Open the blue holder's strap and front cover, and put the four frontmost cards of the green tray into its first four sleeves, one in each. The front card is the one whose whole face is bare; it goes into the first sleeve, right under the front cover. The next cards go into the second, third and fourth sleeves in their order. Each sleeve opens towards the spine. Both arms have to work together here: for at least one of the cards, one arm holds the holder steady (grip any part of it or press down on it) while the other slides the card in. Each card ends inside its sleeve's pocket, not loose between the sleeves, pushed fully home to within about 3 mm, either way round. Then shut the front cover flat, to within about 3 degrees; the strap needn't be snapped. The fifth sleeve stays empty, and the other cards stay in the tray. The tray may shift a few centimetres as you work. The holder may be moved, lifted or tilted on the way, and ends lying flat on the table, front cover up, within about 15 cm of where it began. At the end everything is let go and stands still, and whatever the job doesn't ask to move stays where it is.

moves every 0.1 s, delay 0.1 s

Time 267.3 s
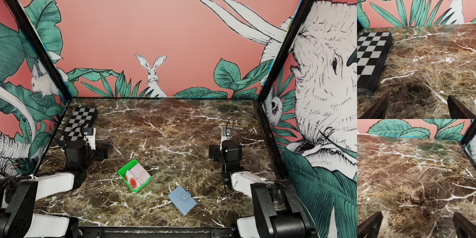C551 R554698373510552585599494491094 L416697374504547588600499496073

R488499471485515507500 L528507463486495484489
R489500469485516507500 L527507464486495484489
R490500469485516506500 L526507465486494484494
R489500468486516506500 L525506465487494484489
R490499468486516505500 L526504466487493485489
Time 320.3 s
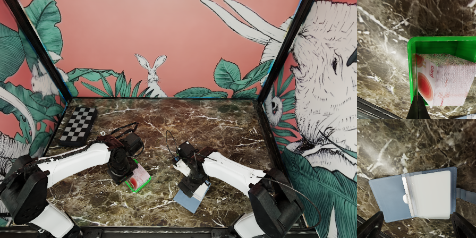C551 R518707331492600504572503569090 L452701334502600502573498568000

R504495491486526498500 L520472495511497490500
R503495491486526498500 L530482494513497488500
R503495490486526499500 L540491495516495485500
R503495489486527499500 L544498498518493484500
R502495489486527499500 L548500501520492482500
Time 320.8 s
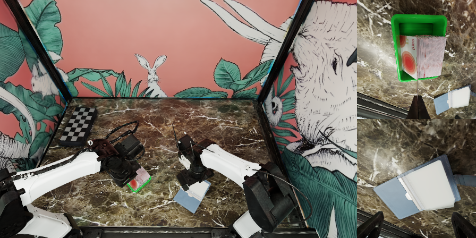C551 R519705332493600495590508542090 L462695330515598516571478567000

R502495490485526498500 L551497505522491480500
R501495490485526498500 L552495508524491479500
R502494489485526498500 L554492510525490478500
R502496488488519499500 L540490512519491482500
R502496488488518499500 L541491512518491482500
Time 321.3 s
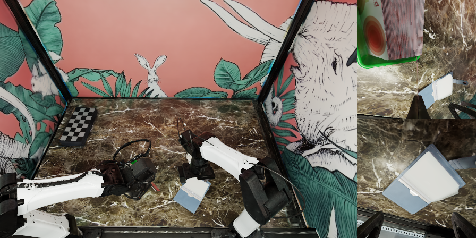C551 R519702332491599486599511513090 L479698326531587538562451561000

R502496489488519499500 L543497510518491483500
R501496491489517499500 L537502507516493486500
R501496491489517499500 L541504504516494485500
R501495490489517499500 L543501507517493483500
R501496490489517499500 L543501507517493484500
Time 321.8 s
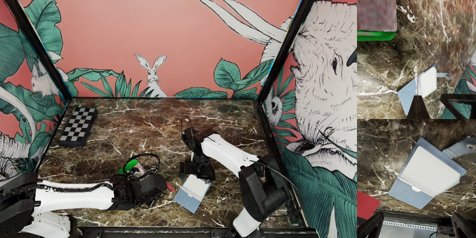C551 R520701332488597481599511492090 L492701326540574554551433555000

R501495491488518498500 L545502504517494483500
R500495491488518498500 L546500504518493482500
R500496491488517499500 L542498504517493482500
R501496490489516499500 L540497504516494482500
R501496489489515499500 L538491505515494482500
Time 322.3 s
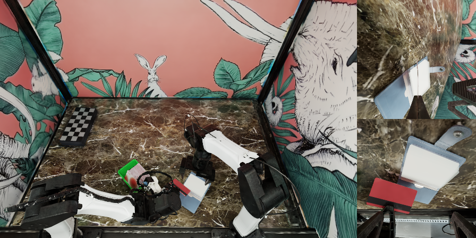C551 R520699332484596477595509471090 L506709324546559566541420543000

R501496490490513499500 L537487505513494483500
R500497490490512499500 L534486504512495485500
R501498490491510499500 L528485504511496486500
R501498490492507499500 L520487504509497490500
R500500490491510499500 L513489503506498493500
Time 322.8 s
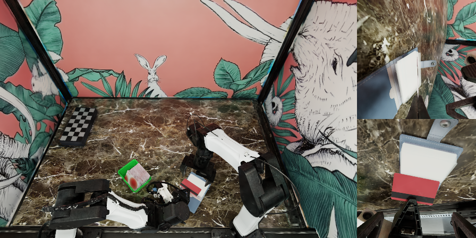C551 R520699332481595474591507459090 L516710324550545574528411536000

R499501490490513499500 L510488503505499495500
R498504489490513499500 L508490502504500496500
R498507488491510499500 L507492501504500497500
R498509487492507499500 L507493501503500497500
R498512486492505499500 L506495501503500498500
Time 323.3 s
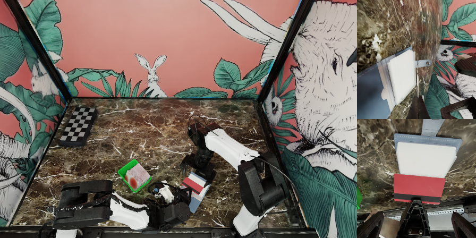C551 R520699332478594472586505448090 L517708325550542576524409534000

R498513486493504499500 L504497500
R498510488494503500500
R499507489494502500500
R499505490495502500500
R500505489495501499500
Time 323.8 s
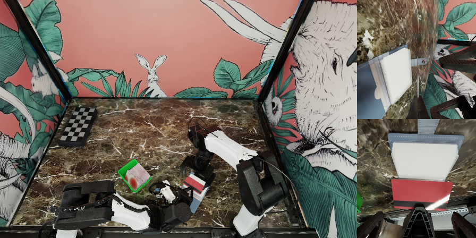C551 R519701331477593472584504445091 L518707325551539576523408532000

R501505489495501499500
R501505488494501499500
R501503490495500499500
R500502493496500500500
R500500494
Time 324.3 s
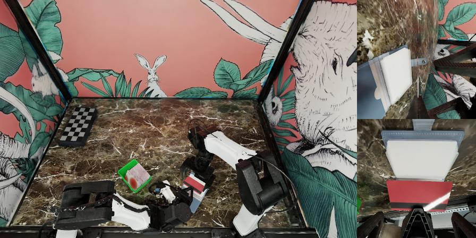C551 R520702330477592469583502444091 L518707325551539576523408532000

R501500495
R501500496
R501500498
hold
hold
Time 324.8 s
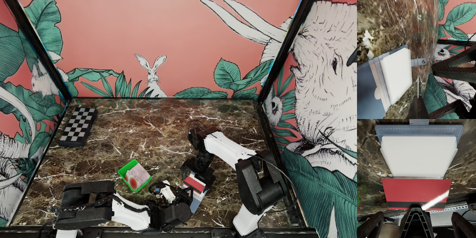C551 R520702328477592467583501444091 L518707325551539576523408532000

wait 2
R498502499500500500491
R496505497500500500491
R495507496500501501506
R494508498500502502511
R494506502501502502507
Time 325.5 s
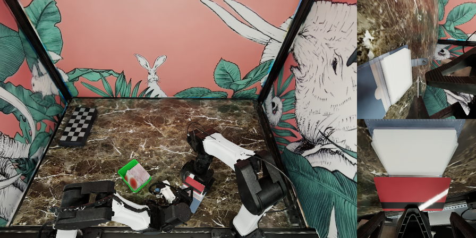C551 R519704325478591465583499445092 L518707325551540576524408532000

R494504505502502502500
R495504505503501501500
R496504505
R497505505
R498504505
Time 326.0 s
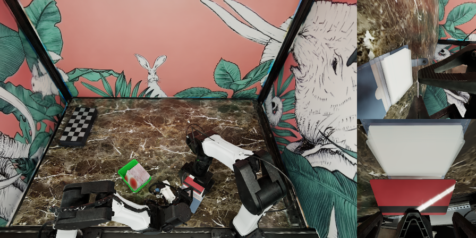C551 R518705325477591465583500444093 L518707325551540576524408532000

R498504505
R498504505
R499504505
R499504505
R499503505 L501498500
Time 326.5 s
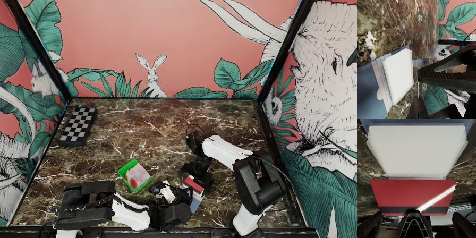C551 R518706325477591465583500444093 L518708325550540576524408532000

R499503505 L501498501
R499503505 L501498500
R499503505 L501498500
R499502504 L501498500
R500500503
hold
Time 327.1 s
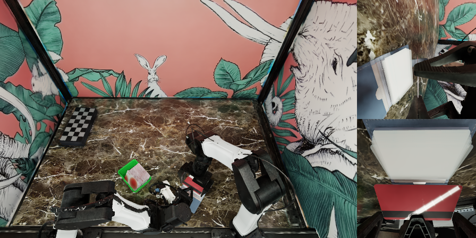C551 R518707327476591467582501443093 L518707325551540576523408532000

hold
hold
hold
R501499500500500500488
R500499500500500500488
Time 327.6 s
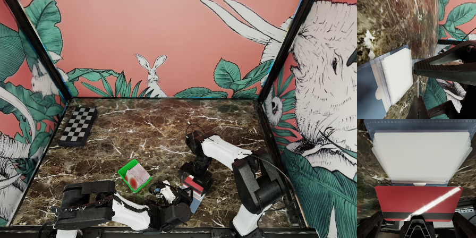C551 R518707327476591467582501443088 L518707325551540576523408532000

R500499500500500501493
hold
hold
hold
R500499500500500501507
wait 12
L500500500500500500514
L500500500500500500508
L500500500500500500505
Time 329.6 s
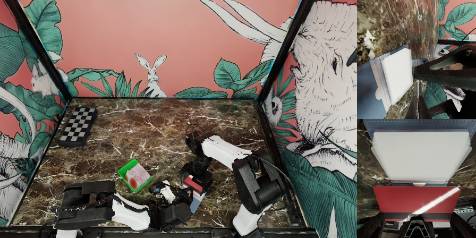C551 R517706326475591467583502444085 L519707325551540576524408532010

hold
R502501500
R502501500
R502501500
R502501500 L498499500500499500506
R502501501 L498498499500500500506
R502501501 L494496494500500500505
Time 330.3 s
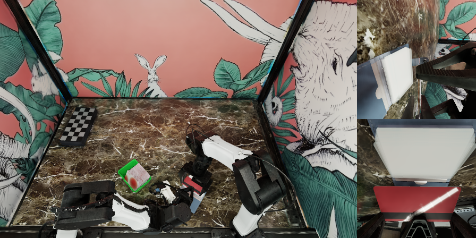C551 R517706326475591467583503444085 L519707325551540576524408532012

R502501500 L491495488
R501502499 L487498483497504503496
R500502499501501498500 L484503481495507505500
R498508494506500495500 L483512483491510507494
R495512492511500492500 L486520482489514508500
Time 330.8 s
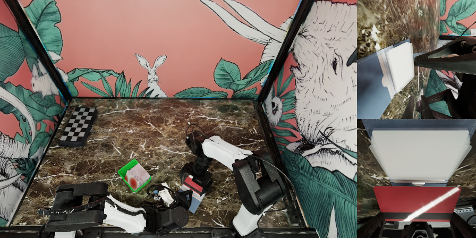C551 R518707326478592467582500443085 L516706320555543572528410533005

R491516489516500490500 L490527485489513508494
R489518494519501490500 L492529488491510507500
R491514502516503492500 L494523494494506505500
R492513507513504495500 L494524499496502504500
R492512510511504497500 L494526503497500504500
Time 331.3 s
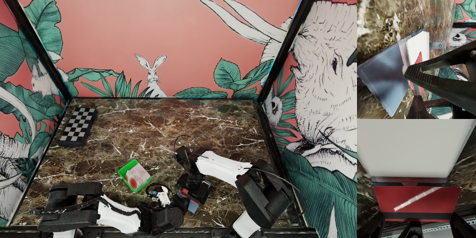C551 R516713319490598480584498446085 L515711315561552560536414537000

R493511507508503498500 L494528504498499504500
R494507506506502500500 L494525505498499503500
R495504507505501501500 L496521504
R494502506504500501500 L495521504
R493500505503500502500 L494522503498499502500
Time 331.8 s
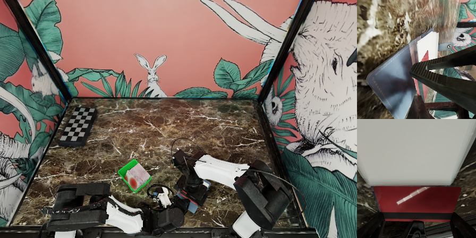C551 R516716319494599486583497444085 L516716315560552561537415537000

R492499505502500502500 L493524503498499503500
R492499505502500503500 L492525502498499504500
R491499504501500504500 L491524502498499505500
R490499503501499504500 L490524501498500506500
R491499502500499504500 L490524500497501507500
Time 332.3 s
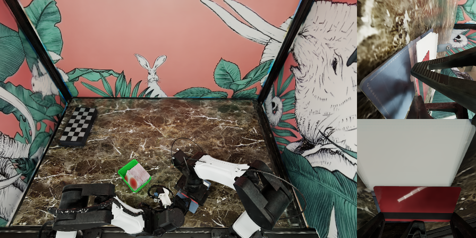C551 R517716320495599488583497444085 L516716316560550562533413537000

R492499501500500503500 L490524499497501507500
R493498500499500503500 L490523499497501507500
R493498499499500503500 L491522499497501506500
R493497499499499503500 L491521498497501506500
R493496499499499503500 L491520498497501506500
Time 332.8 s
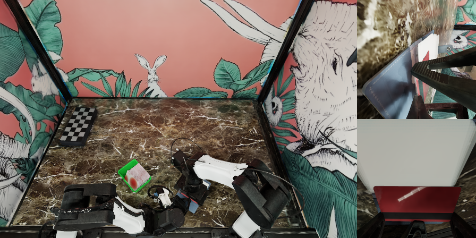C551 R517716321496599489583497444085 L516717317560549563533413537000

R493496499499499503500 L490520498497501507500
R493496499499499503500 L490520498497501507500
R494496499499499503500 L491520498497501507500
R494496499499500503500 L491520498497501507500
R494497499499500503500 L491520498497502507500
R494497499499500503500 L491520498496502507500
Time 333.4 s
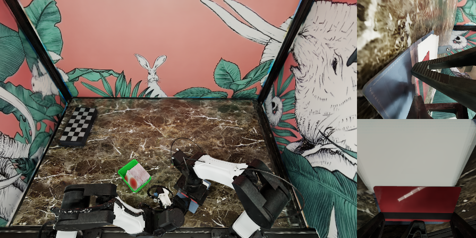C551 R517716321496599489583497444085 L516717317560549563533413537000

R494497499499500503500 L491520497496502507500
R494497498499500503500 L491520497496502507500
R495497499499499503500 L491520498497502507500
R495497499499500503500 L491520498496502507500
R494497499499500503500 L491520497496502507500
R495497499499500503500 L491520497496502507500
R500500500500500500500 L500500500500500500500
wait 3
L501501499
R501501498 L501501498
R501501498 L501502498499501500514
R501501498 L501501498499501500507
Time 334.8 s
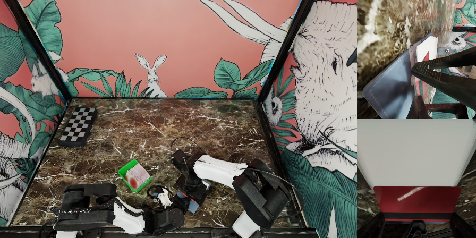C551 R516716321495599489583498444085 L516717317559549564533413536002

R501501498 L499501495499501500505
R503502497 L500498493
R503502497 L498500490
R503502497 L496500489
R503502498 L495499488
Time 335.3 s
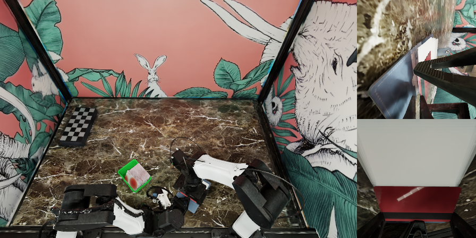C551 R515716321494599489583499444085 L515717317558548566533412536005

R504502499 L496500489498502499500
R505502501 L497500491498502500500
R507503502501501497500 L499500492497502500500
R507503502502501497500 L499500492497502500500
R506503502502501497500 L499500492497502500500
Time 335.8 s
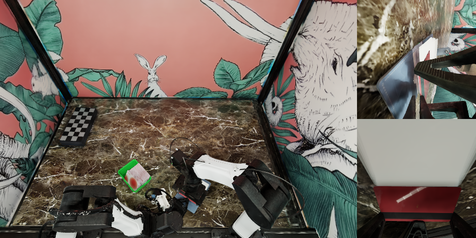C551 R515716320493599488583499444085 L514717316558548566532412536005

R507503502501501497500 L499500492498502500500
R507503502501500497500 L499500493498502500500
R508503502502500496500 L499499495
R511503502502500494500 L501493502
R511503501501500495500 L502491504501498497500
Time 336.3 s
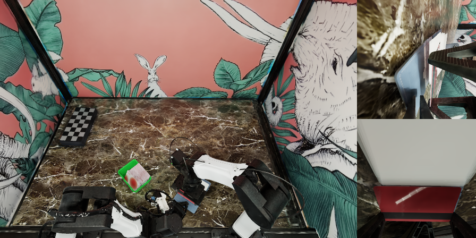C551 R513716321490599488583502444085 L513719313559552562536415538005

R511503500501500495500 L502491504501499497500
R510502500500500496500 L501492504501499497500
R508502499500500496500 L501494503
R505500499 L501497502
R503500499 L501498502
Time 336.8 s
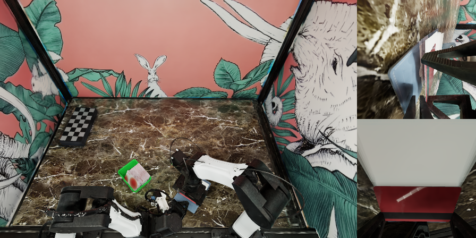C551 R515716321494599489583499444085 L514717313560551562534414538005

L500498502
hold
hold
hold
L498501501500501503500
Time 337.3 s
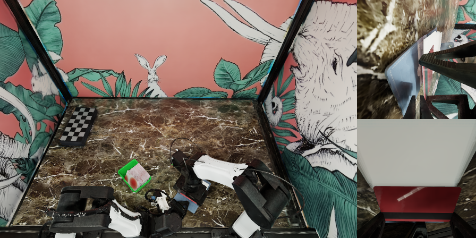C551 R516716321495599488583498444085 L514717313561550562533413538005

L494502501499503506500
L492503501498505507500
L493503501498505507500
L496506500498504506500
L498507498498503505500
L498507498498502504500
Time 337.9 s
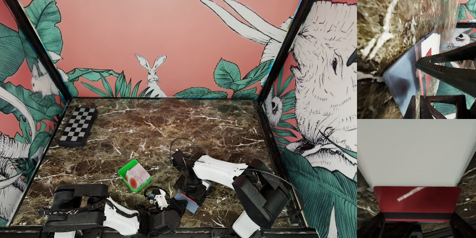C551 R516716321495599488583498444085 L512716314560553560537415537005

L499505499499502503500
L500504499499502502500
L500503499
L500502500
hold
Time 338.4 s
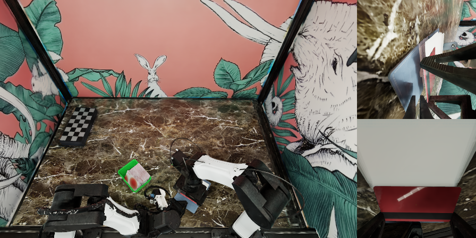C551 R516716321495599488583498444085 L512717313560554558540416537005

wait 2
R497499500500500502500
R493497498499499504500
R491496498499499505500
R492497499499499504500
R494497500500499503500
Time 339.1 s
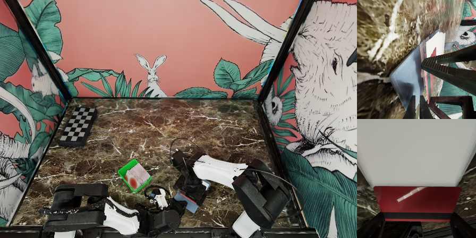C551 R515716320493599487583498444085 L512717313560555558540416537005

R495497501
R495497501
R495497501
R495497501
R496497502
R496498502
R497498501
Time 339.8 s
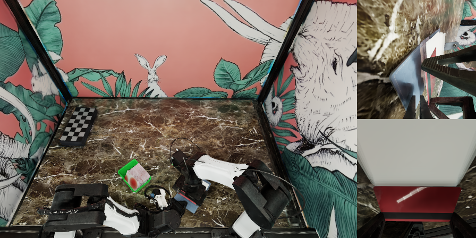C551 R514716320492599487583500444085 L512717313560555558540416537005

R498499501
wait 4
L501503502
L502506504
L502506504
L502510503500500501494
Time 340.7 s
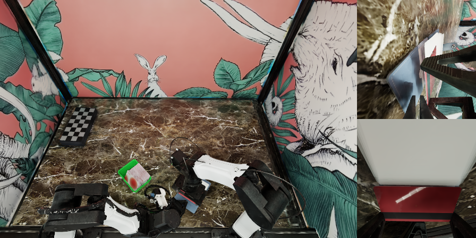C551 R514715320491599488583500445085 L512717314560554559539416538005

L503512501500501501494
L503511501
L503511501
L504511501
L504510500
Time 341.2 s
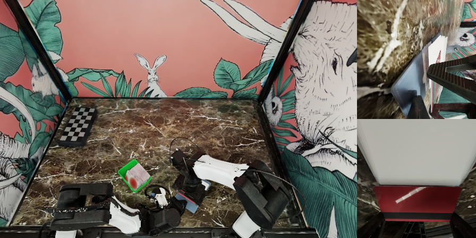C551 R514715320491599488583501445085 L512720315560554559539416537000

L503508499
L502507498
L502507498
L502507498
L502507498
L501507498
